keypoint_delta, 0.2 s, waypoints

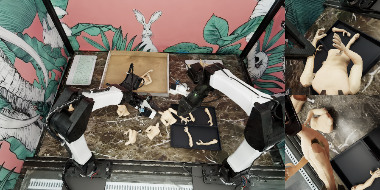R 163 683 338, -47 84 -28, 65 55 53, 11. L 74 693 349, 88 35 -32, -47 62 -63, 14. Camera 831, -1 84 54, 100 1 0

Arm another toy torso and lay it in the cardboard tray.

R488514489513496480498486467 L507481512514483516499496497
